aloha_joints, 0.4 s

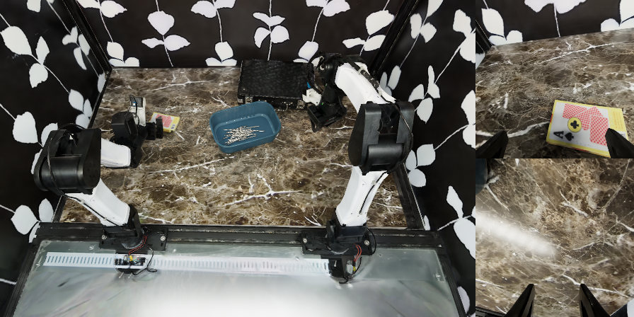R joints 5 107 91 -75 0 -23, 348 -275 116, -1 0 -100, 46 -89 -1, 39. L joints 4 92 25 45 1 9, 403 324 80, 92 4 -40, -1 -99 -12, 95. Camera -193 -35 842, 50 3 -87, 3 -100 -2
[0.068, 1.606, 0.438, 0.777, 0.018, 0.156, 1.00, 0.082, 1.866, 1.589, -1.313, 0.000, -0.406, 0.42]

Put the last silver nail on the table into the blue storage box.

[0.068, 1.606, 0.438, 0.777, 0.018, 0.156, 1.00, 0.063, 1.814, 1.553, -1.315, 0.001, -0.391, 0.43]
